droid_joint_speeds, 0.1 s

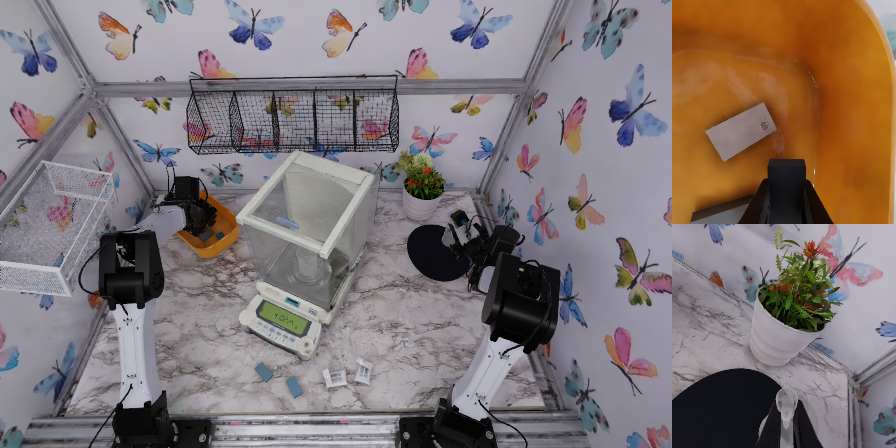R joints -23 113 53 41 -38 -37, 490 -400 123, 93 27 -25, 36 -84 40, 11. L joints 2 138 107 -24 -2 -54, 594 335 38, 58 6 -81, 69 -57 45, 23. Camera -122 -69 885, 63 0 -77, -1 -100 0

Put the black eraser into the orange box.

[-0.01, 0.02, -0.01, 0.04, -0.02, 0.01, 1.00, 0.00, 0.00, 0.00, 0.00, 0.00, 0.00, 0.88]
